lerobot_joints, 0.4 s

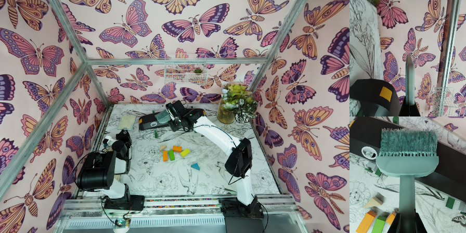R joints 47 120 117 -52 10 5, 391 66 209, 51 29 -81, 59 -80 8, 19. L joints 7 89 11 76 -6 -90, 361 369 165, 97 23 -2, 2 0 100, 3. Camera -118 43 898, 63 3 -77, 5 -100 1
{"right_j1.pos": 46.8, "right_j2.pos": 120.3, "right_j3.pos": 117.4, "right_j4.pos": -52.2, "right_j5.pos": 10.2, "right_j6.pos": 5.1, "right_grip.pos": 20, "left_j1.pos": 7.4, "left_j2.pos": 88.6, "left_j3.pos": 11.3, "left_j4.pos": 75.8, "left_j5.pos": -5.9, "left_j6.pos": -89.6, "left_grip.pos": 3}

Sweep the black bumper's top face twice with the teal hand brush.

{"right_j1.pos": 53.8, "right_j2.pos": 132.6, "right_j3.pos": 132.0, "right_j4.pos": -50.9, "right_j5.pos": 13.7, "right_j6.pos": -0.2, "right_grip.pos": 0, "left_j1.pos": 7.4, "left_j2.pos": 88.6, "left_j3.pos": 11.3, "left_j4.pos": 75.8, "left_j5.pos": -5.9, "left_j6.pos": -89.6, "left_grip.pos": 0}
